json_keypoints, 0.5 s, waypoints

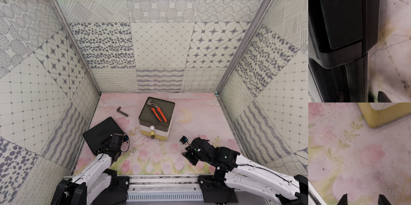R 135 -125 133, 39 44 -81, 74 -67 -1, 36. L 215 355 44, 51 47 -72, -56 -44 -70, 41. Camera -101 57 878, 64 0 -77, -1 -100 0
{"right": {"points": [89.0, -177.8, 230.3, 114.3, -106.4, 133.1, 156.2, -144.1, 132.7]}, "left": {"points": [153.0, 298.7, 130.3, 197.7, 341.9, 23.2, 231.9, 368.9, 65.6]}}

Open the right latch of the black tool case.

{"right": {"points": [89.0, -177.6, 230.2, 114.1, -106.1, 132.9, 156.4, -144.1, 132.5]}, "left": {"points": [143.6, 231.1, 133.0, 208.9, 290.1, 45.7, 232.4, 310.5, 99.1]}}
